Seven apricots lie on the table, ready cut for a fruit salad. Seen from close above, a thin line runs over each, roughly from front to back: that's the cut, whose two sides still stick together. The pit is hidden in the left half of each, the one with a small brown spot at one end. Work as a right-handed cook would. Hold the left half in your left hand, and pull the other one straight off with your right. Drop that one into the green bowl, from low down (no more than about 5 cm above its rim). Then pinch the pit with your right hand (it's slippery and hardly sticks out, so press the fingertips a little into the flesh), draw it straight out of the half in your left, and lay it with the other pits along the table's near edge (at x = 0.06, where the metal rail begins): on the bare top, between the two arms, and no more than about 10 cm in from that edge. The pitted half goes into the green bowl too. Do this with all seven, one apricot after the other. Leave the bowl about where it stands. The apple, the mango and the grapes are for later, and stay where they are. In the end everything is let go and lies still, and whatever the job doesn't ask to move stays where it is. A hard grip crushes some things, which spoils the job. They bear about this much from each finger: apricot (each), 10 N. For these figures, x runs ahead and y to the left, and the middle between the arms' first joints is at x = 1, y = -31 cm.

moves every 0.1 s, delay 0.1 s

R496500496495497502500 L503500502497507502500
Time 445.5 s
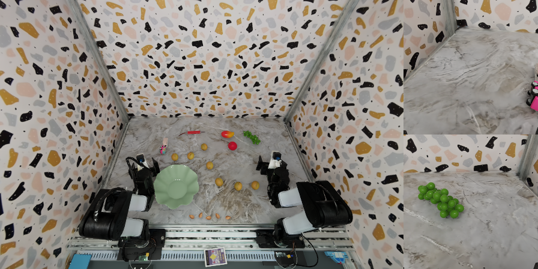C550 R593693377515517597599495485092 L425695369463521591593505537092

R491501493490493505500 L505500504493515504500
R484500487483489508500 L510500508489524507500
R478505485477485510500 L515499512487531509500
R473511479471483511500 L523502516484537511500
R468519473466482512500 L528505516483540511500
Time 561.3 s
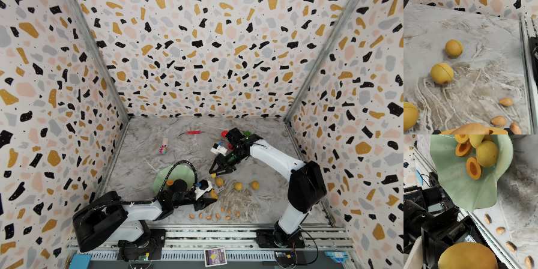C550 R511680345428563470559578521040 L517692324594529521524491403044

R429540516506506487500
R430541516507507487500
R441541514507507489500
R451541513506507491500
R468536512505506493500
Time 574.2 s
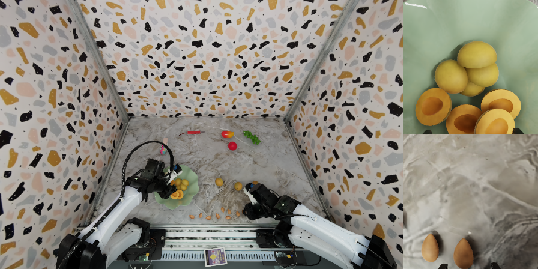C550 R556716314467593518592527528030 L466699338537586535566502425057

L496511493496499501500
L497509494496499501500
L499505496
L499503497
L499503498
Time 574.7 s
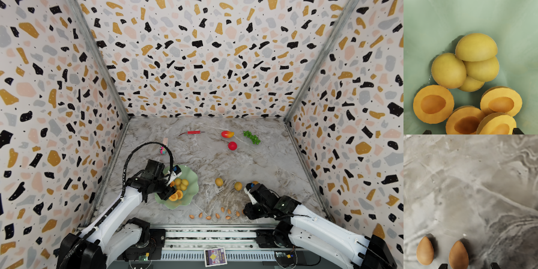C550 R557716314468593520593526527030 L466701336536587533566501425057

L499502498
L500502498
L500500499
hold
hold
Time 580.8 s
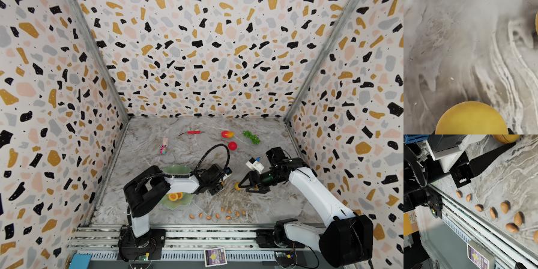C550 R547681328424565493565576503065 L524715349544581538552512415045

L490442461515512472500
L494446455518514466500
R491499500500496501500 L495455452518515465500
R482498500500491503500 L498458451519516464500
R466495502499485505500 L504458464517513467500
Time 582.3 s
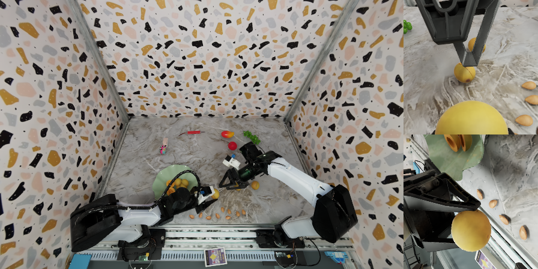C550 R526682329425561475558579518065 L517693325587530539537512408045

R497503494498498503500
R498502495
R499501496
R499499499
hold
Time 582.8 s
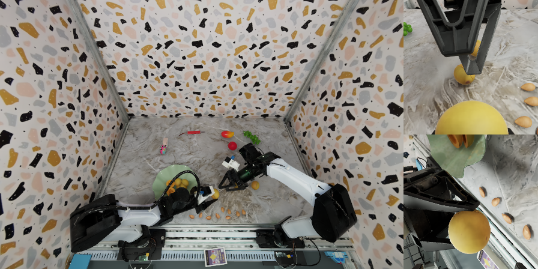C550 R525683328424559473556581517065 L517692324587529539537512408045

hold
hold
hold
R498503499
R495506498
R491509497
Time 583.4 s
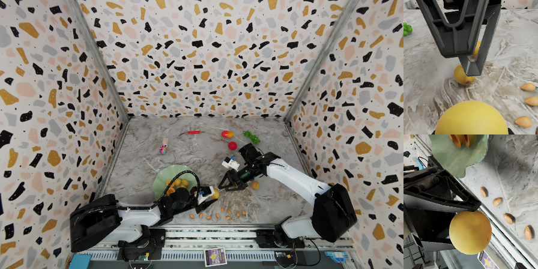C550 R525683328423558472555581518065 L517692324587529539537512408045

R488511498
R487511500
R486511501500503499500
R487510503500503499500
R489509504501504498500
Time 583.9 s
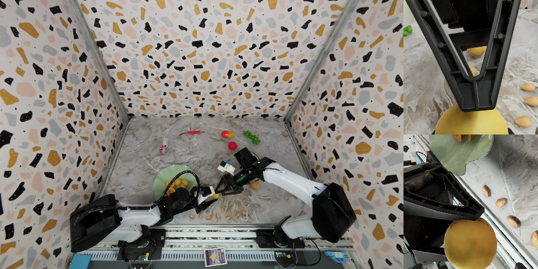C550 R520687324423557470554582518065 L517692324587529539537512408045

R491508506501504498500
R494507506501504497500
R496506507502503498500
R498506507501503497500
R500506506501503497500
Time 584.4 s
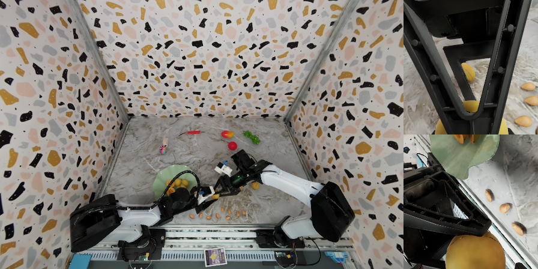C550 R517688324423556470553583518065 L517692324587529539537512408045

R500505506501503497500
R500504506501503497500
R501504505501503497500
R501504504501502498500
R500503503
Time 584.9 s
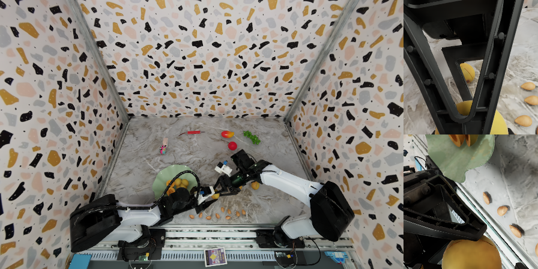C550 R517689325423557472555582517065 L517693324587529539537512408045

R500502502
hold
hold
R500500500500500500473
R500500500500500500473
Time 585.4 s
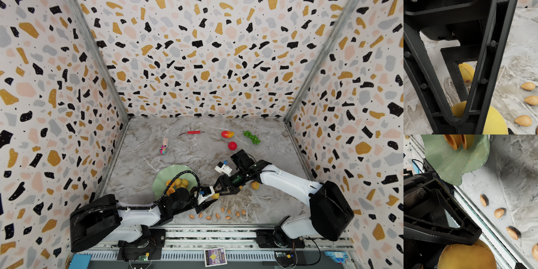C550 R517689325423558473556581517059 L517693324587529539537512408045

R500500500500500500485
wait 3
R508494502
R515489505
R523483506
R529477511 L499500502
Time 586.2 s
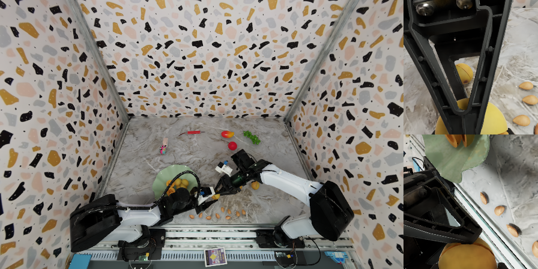C550 R519689326424558472556581516040 L517693324588529538536513407045

R528472513 L499499502
R525469514501497502500 L499499502
R519474511500496502500
R515480507498496502500
R508486499497496502500
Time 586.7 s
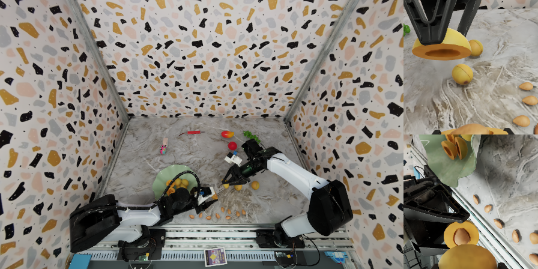C550 R529682334424561476558579517040 L517692324588529538536513408045

R504487496498497503500
R501489496499498504500
R500488497499499504500
R499488499499499504500
R499488499499499504500
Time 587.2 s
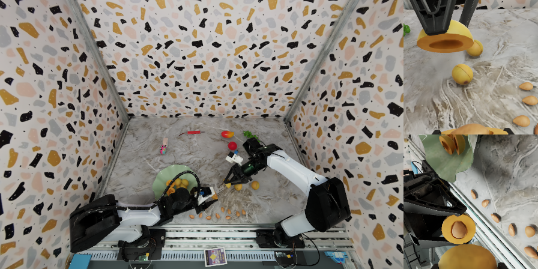C550 R530681334426561473559579518040 L517692324588529538536513408044

R499490500499499504500
R499493500
R500497499
hold
hold
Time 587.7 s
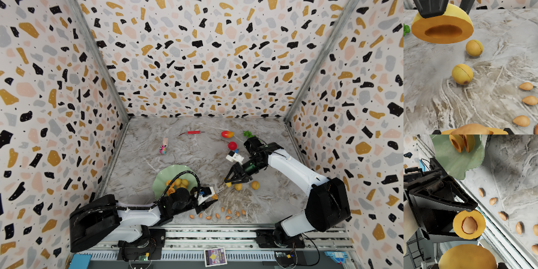C550 R530678334424558472555581518040 L517692324588529538536513408044

hold
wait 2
R493500510
R486500518501501499500
R472503528501501498500
R462506533501501497500
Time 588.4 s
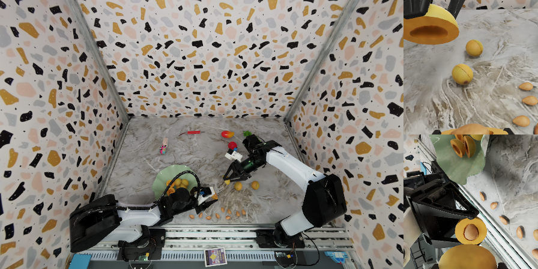C550 R528678337423558472555582517040 L517692324588529538536513408044

R444514528502500495500
R434521523503501494500
R427527513504502493500
R425529511504504493500
R425531511505506494500
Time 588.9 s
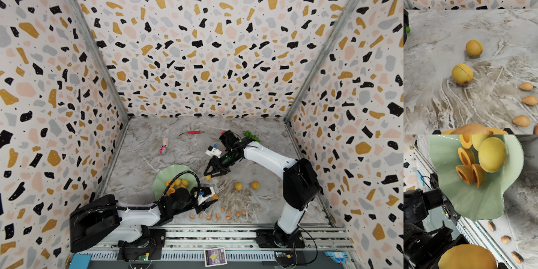C550 R505684344428561467558579519040 L517692324588529538536513408044

R425532512506507494500
R436532512506507495500
R445531512506507497500
R462526512506507498500
R473521511505506499500
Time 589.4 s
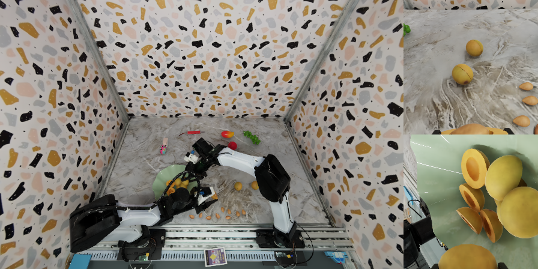C550 R480698344432566469564574520040 L517692324588529538536513408044

R483511511505505500512
R488504509505504500512
R491500506505503500508
R492501505505502500500
R493503504504502500500
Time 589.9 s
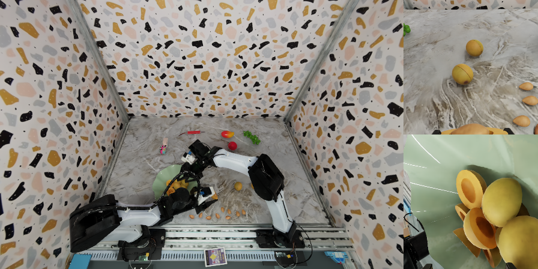C550 R477701346432567471565574519051 L517692324588529538536513408044

R494503503504502500500
R495503503503502500500
R497503502
R499503501
R501503501
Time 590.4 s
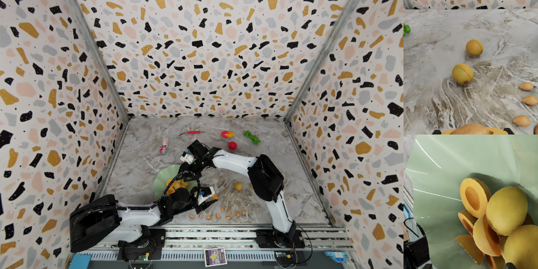C550 R475701347431568475565574520051 L517692324588529538536513408044

R501503499
R501503498
R501502498
R501502498
R502502498
R501502498
R501502498
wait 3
R507489501
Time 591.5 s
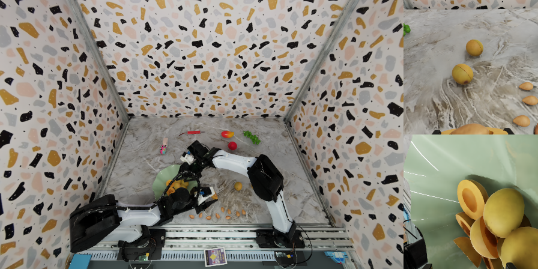C550 R475702347431568475565573520051 L517692324588529538536513408044

R514479502
R531463503500499502500
R544446503500499504500
R565442501501499507500
R578448496501499508500
R585466483500497507500
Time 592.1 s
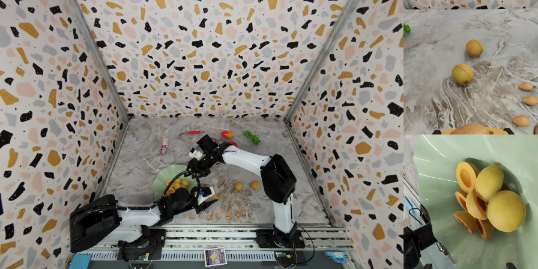C550 R489692348430567476565574518051 L517692324588529538536513408044

R584476475499496507500
R570479462499495508477
R558476451499494510477
R536480449500494510487
R520486453500495509500
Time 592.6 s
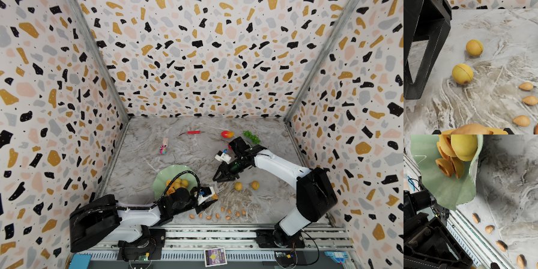C550 R519686337427563475561577516029 L517692324588529538536513408044

R505496466500497507500
R496502479501498506500
R489503489501499505500
R486502495502500505500
R490497499502500505500
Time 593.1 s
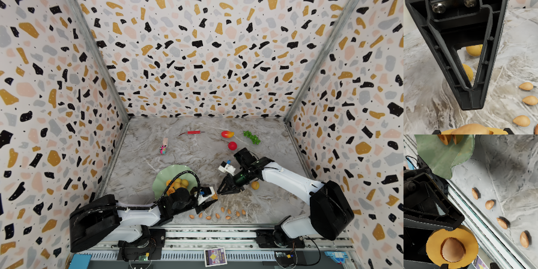C550 R522690326426560471558580517029 L517692324588529538536513408044

R493494501502500504500
R497492502502501504500
R498492500501500503500
R499493499
R499492499
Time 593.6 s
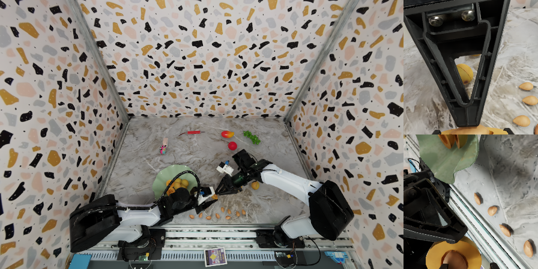C550 R520691326424559473557581517029 L517692324588529538536513408044

R499492499
R499492499
R499493499
R500495500
R500497500
hold
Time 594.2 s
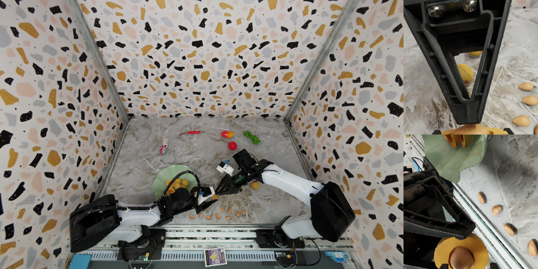C550 R520689325423558472555582518029 L517692324588529538536513408044

hold
hold
R500498501
R500499501
R500499501
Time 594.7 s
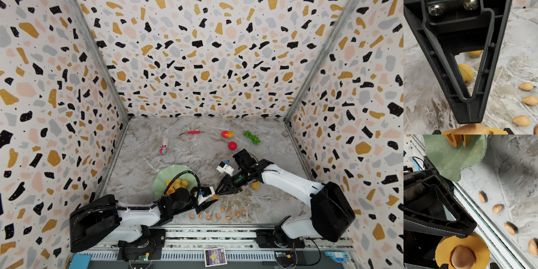C550 R520689325423558472555582518029 L517692324588529538536513408044

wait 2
R497503499
R495505498
R491508498
R489511497
R490513497 L503491501501500497500
R492516497 L505482502503500493500
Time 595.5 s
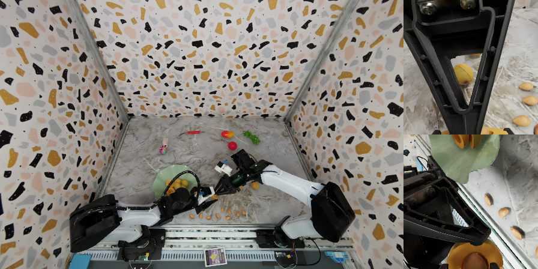C550 R517688325422557472553582520029 L517692324588529538536513408044

R495516498499502497500 L507472504505500490500
R495516498 L509462505507500487500
R496515498499500498485 L510462504507500486500
R496514497499500498485 L510462503507501486500
R496512496499499499492 L510462502507501487500
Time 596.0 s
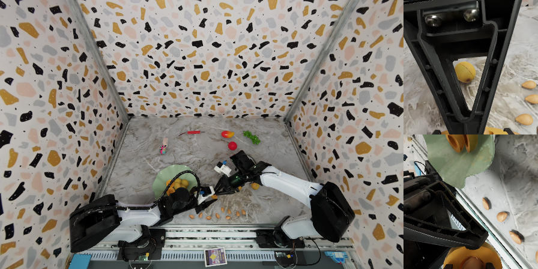C550 R516690325423558475555581518019 L516693325587530539537513408044

R495509495 L511462502507501487500
R495509495 L511462502507502487500
R495509495 L511462502507502487500
R495509495 L511462502507502487500
R495509494 L511462502507502487500
R496508495 L506481499503502493500
R498507496 L502499497500502499500
R503502498 L502499497
R509497499 L502498497
R515491502 L502498497
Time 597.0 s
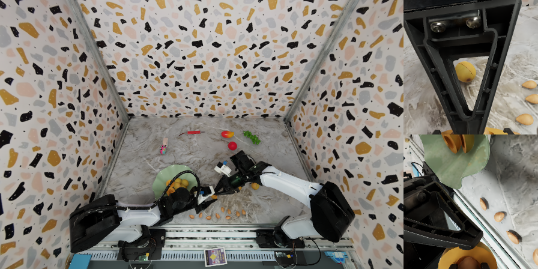C550 R517690325423559474556581518016 L516693324587530539537513408044

R520486504 L501498498
R524488502
R525492497
R523499491
R520503490
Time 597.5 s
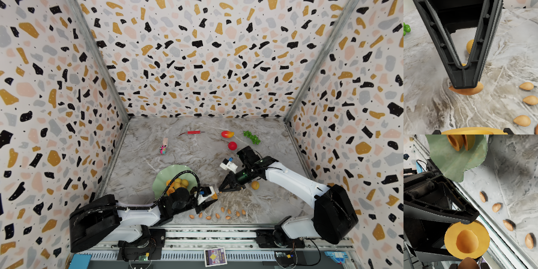C550 R524685327423558474555582518016 L517692324588529538536512408044

R512504492
R508505493
R505506494
R504506495
R504506496
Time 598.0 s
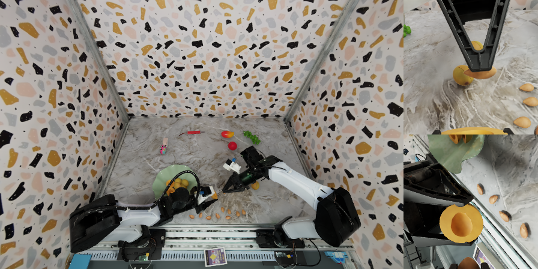C550 R527684326423558473555582519016 L517692324588528538536512408044

R503506496 L500502499
R503506497 L500502499
R502504497 L500502500
R501502499 L499502500
hold
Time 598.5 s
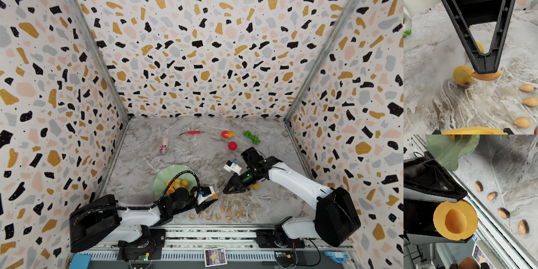C550 R528686325423558472555582518016 L517692324588528538536512408044

hold
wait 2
L491501504497498503500
L481501507495496506500
R502506497504502494500 L463502514490492512500
R503512493508504489500 L451503517485490516500
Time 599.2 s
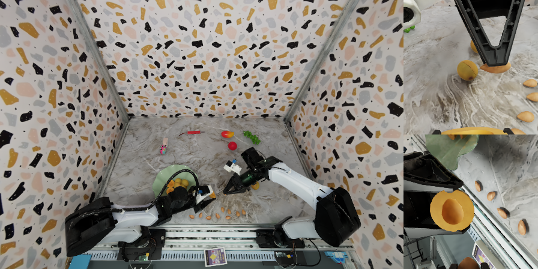C550 R528686325423558472555582518016 L513692326586531541539512409044

R499524490515508480500 L440510521480489522500
R492532492521510474500 L434517519475490526500
R487540498525514470500 L429525516472491530500
R485542507527519469500 L429527509470492530500
R484543513529522470500 L433526504470494527500
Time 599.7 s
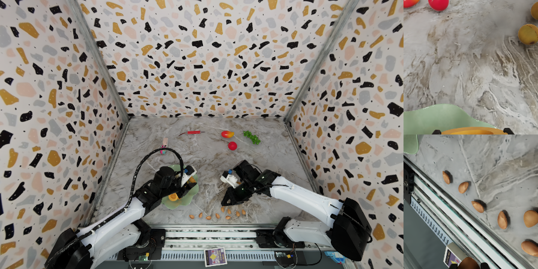C550 R526696314441579483573561531016 L489689342565556551558506419044

R484543516530523471500 L437524501472495525500
R488540520524521480500 L451523496476497520500
R492533523520518489500 L464521493481499515500
R494522525515514498500 L476520491487501511500
R495520520512510500500 L482517493491500508500
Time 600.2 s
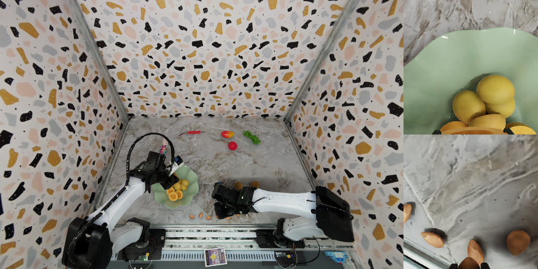C550 R522713312468595508591528532016 L468698347541583537567500426044

R494512515509507501500 L490508495495501505514
R492504512508505502500 L494503496497501503514
R492498511507504502500 L496501496497501502508
R494498509506503501500 L496500496497500502500
R496499508506503500500 L496500495497500501500
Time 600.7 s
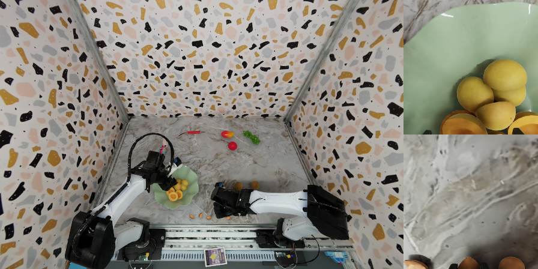C550 R522717315469594514592526528016 L466701347537586534566501425057

R496499508506503500500 L496499495
R497499507505503500515 L497499496
R498499506503502500515 L499497498
R498499504502501500508 L500497500
R498499502 L501498500
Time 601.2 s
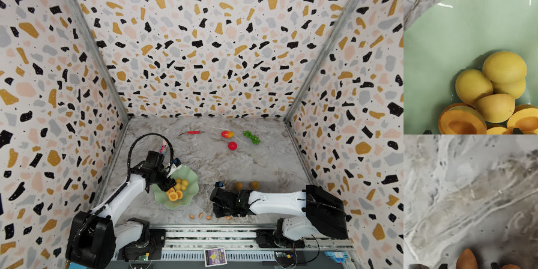C550 R521717316470593519593525527030 L465701346536588531567499425057

R498498501
R498498500
R498498500
R498498500
R498498499
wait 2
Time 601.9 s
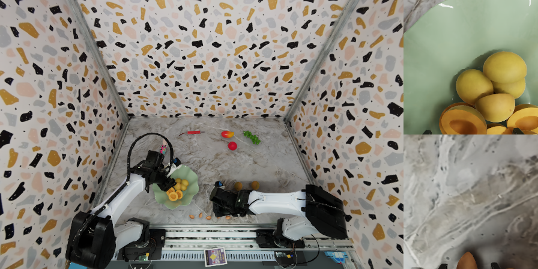C550 R521717317470593520593525527030 L465701346536588531567499425057

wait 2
R502488500498501503500 L509492501501506499500
R504477501497502505500 L517483501501512497500
R510454503495505509500 L531479503501519495500
R515438506494506512500 L542481502500525494500
R525429508491508515508 L559492500499531494505
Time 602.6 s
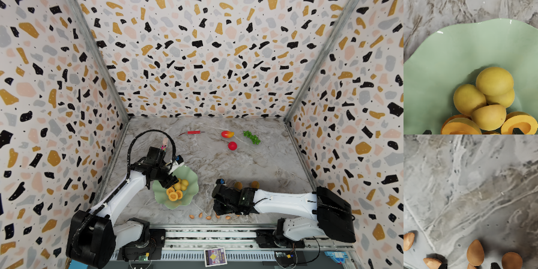C550 R521708318463591519592531525030 L470695348543585530558500419057

R533429507488508515508 L570498500499535493505
R540434504486507515515 L579503502500537492509
R541436501485506515511 L582504507502538490506
R541437499484504516517 L583505508503537489513
R539436498484503518512 L584506508503537488511
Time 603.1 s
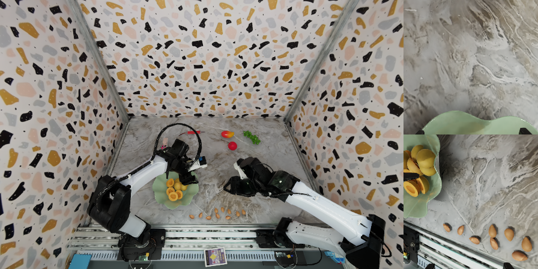C550 R533676327445581522583555505050 L498696349557582504516494402070

R534443495485501518512 L582509505503537488506
R528450491486499518506 L580512503502536489500
R517467486487496516500 L566517497501530491500
R511480487488496514500 L553521491500525494500
R503492485491494511500 L533522487498518496500
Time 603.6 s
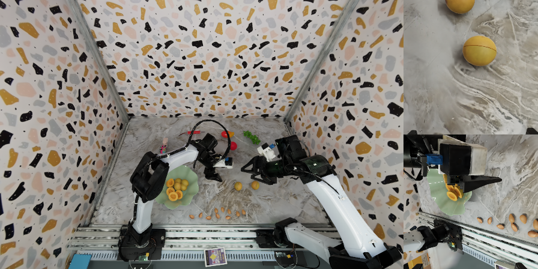C550 R547655332432570521570571488064 L530700354565574481473499404077

R499495487495494508500 L523520488498513498500
R496495490498495506500 L511515490497508499500
R496496493499496505500 L505511493497505500500
R497496495499497504500 L502508494497503500500
R498497495499498503500 L501508495497502501500
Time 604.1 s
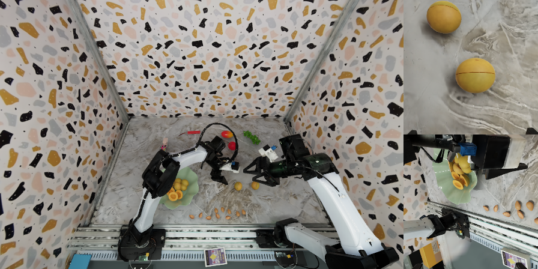C550 R548654330428567515566574485064 L538703352564572474461501408077

R498497497499498503500 L501509495497502501500
R499498498 L501509495497502501500
L501508495497501501500
L500505495
L500502497
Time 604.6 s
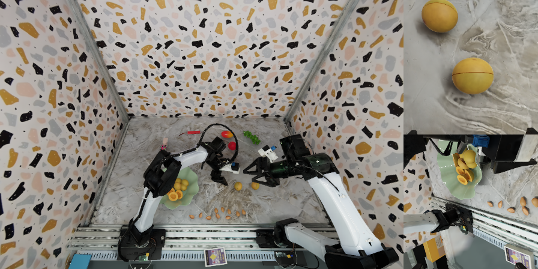C550 R547653329425565513564576486064 L538705351564572472460500408077

hold
hold
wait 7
L505507498
L512512496
L520519493
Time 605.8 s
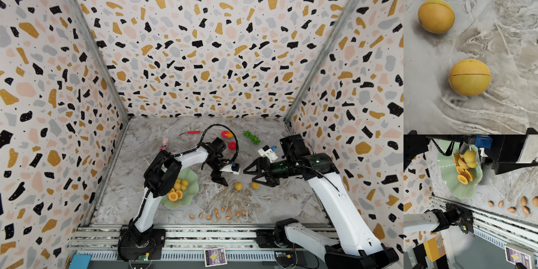C550 R547653329425565512564576486064 L538706350564572471460499408077

L525525492
L525526494
L524524497
L519518501503498500500
L515514504503498500500
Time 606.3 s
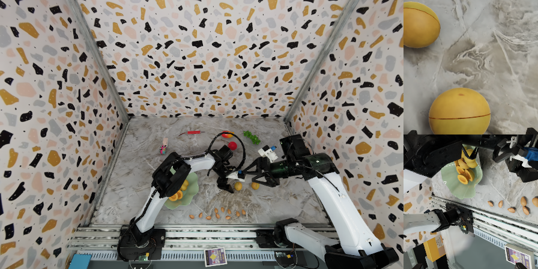C550 R547653329425565512564576486064 L547715344562571468458496409077

L509508506504498500500
L507503508504498499500
L505499509504498499500
L504500508504498500500
L503500507504498500500
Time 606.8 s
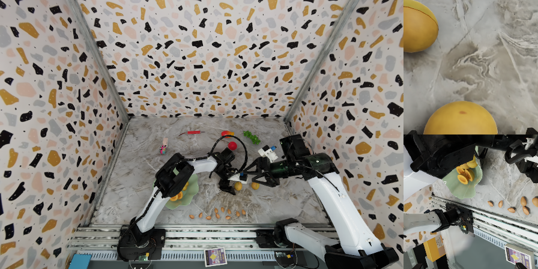C550 R547653329425565512564576486064 L549718344563571468458496409077

L503500507503498500500
L503500506503499500500
L502499504
L502499503
L502499502
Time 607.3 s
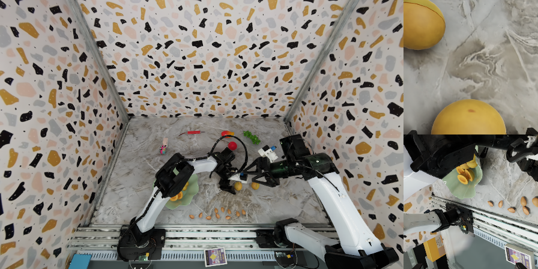C550 R547653329425565512564576486064 L549718345563572471460498409078

L502498501
hold
hold
hold
L500500500500500500464
